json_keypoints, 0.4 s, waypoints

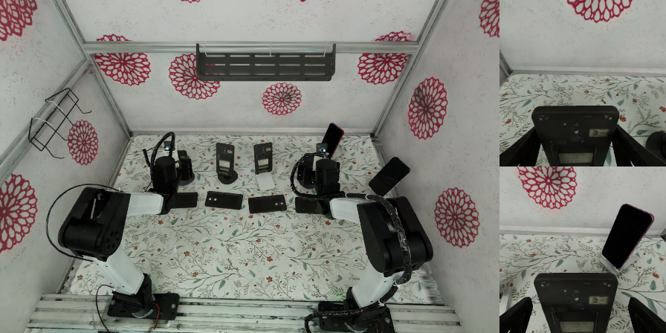R 464 -217 140, 93 2 -36, 4 -100 3, 92. L 460 283 141, 94 13 -31, 12 -99 -5, 70. Camera -148 -35 867, 63 5 -78, 6 -100 -2
{"right": {"points": [351.6, -219.6, 182.6, 461.7, -160.8, 138.4, 465.7, -272.7, 141.6]}, "left": {"points": [346.8, 267.5, 177.6, 465.2, 238.9, 138.1, 454.4, 327.8, 143.0]}}

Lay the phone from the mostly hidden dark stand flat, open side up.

{"right": {"points": [351.6, -218.8, 182.8, 461.0, -158.2, 138.7, 466.2, -271.2, 141.3]}, "left": {"points": [347.0, 265.1, 209.8, 463.0, 257.3, 171.3, 456.9, 305.4, 173.8]}}
